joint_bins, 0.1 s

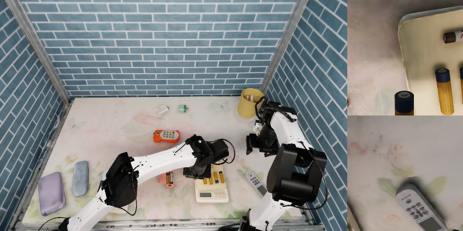R joints -17 96 78 -72 0 -8, 287 -393 133, 0 0 -100, -16 -99 0, 70. L joints -66 138 129 -75 -9 -57, 221 -135 89, 18 -2 -98, -15 -99 0, 13. Camera -143 -31 866, 66 -2 -75, -3 -100 1

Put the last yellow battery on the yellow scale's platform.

128 128 128 128 128 128 192 127 132 132 127 128 122 0
